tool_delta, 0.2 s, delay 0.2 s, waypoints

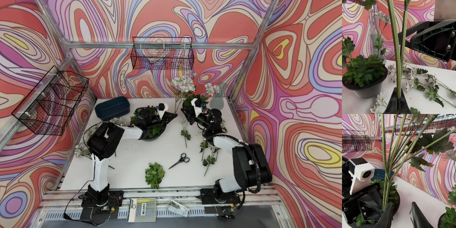R 82 597 539, -77 -3 64, 64 0 77, 23. L 32 660 540, 96 -6 28, 28 -4 -96, 3. Camera 857, 1 77 64, 100 -1 0

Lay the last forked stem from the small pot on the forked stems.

R485510488493499501501 L537516461535487490498
